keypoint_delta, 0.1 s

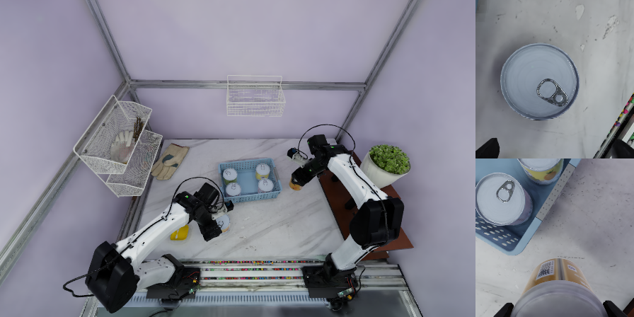R 280 719 486, -23 94 24, 74 1 67, 66. L -94 786 296, 23 97 9, 43 -2 -90, 88. Camera 892, 1 77 63, 100 -1 0

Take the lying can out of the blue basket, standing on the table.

R500500500509500508491499492 L498496493554481545518479534
